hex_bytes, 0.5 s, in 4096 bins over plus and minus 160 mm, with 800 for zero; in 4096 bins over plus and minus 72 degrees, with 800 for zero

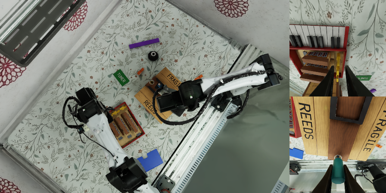R 140 830 121, 1 100 0, 62 0 79, 24. L -185 899 76, 0 100 0, -58 0 81, 27. Camera 985, 0 98 19, 100 0 0

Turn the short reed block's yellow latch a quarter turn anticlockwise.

8038017FB80380321DDDC800800800800800800B3F
